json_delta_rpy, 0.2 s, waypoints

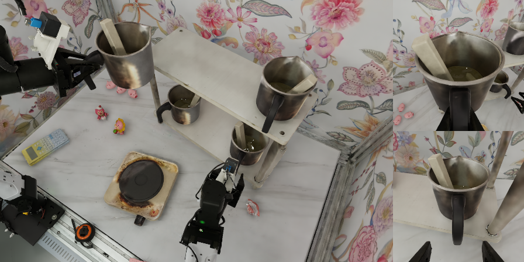R 374 -233 167, 93 5 -36, 6 -100 1, 54. L 304 118 489, 88 -36 -31, -38 -93 -1, 18. Camera 51 -301 880, 47 28 -84, 51 -86 0

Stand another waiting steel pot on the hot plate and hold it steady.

{"right": {"position": {"x": 25.2, "y": 0.4, "z": -3.6}, "rotation": {"roll": 0.1, "pitch": -1.1, "yaw": 0.3}, "grip": 0.59}, "left": {"position": {"x": 54.1, "y": -10.0, "z": -11.3}, "rotation": {"roll": 0.1, "pitch": 0.2, "yaw": -0.8}, "grip": 0.00}}
